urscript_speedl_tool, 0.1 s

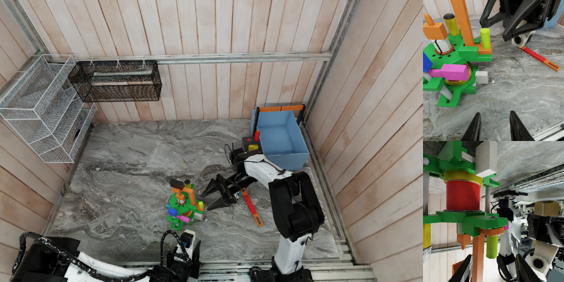R -36 751 342, -84 39 -37, 42 2 -91, 50. L -81 790 216, 28 42 86, 95 0 -31, 32. Camera 903, -2 78 63, 100 3 0

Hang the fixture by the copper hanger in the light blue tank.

speedl(in_tool([-0.008, -0.001, -0.038, 0.00, 0.00, 0.00]), a=5) # right
rq_move(117) # right
speedl(in_tool([0.000, 0.000, 0.000, 0.00, 0.00, 0.00]), a=5) # left
rq_move(167) # left
